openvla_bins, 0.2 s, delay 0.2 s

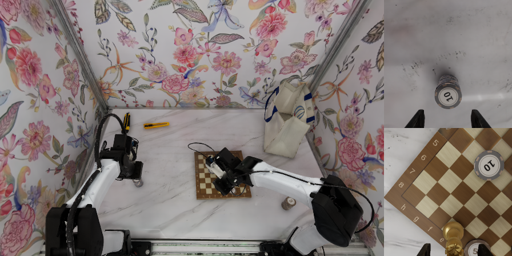R 121 233 853, -21 42 88, 73 -54 42, 49. L -243 189 857, 2 38 93, 100 6 -4, 49. Camera 888, 0 -64 -77

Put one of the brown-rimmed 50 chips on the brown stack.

136 135 134 127 126 122 130 128 128 128 128 128 128 130
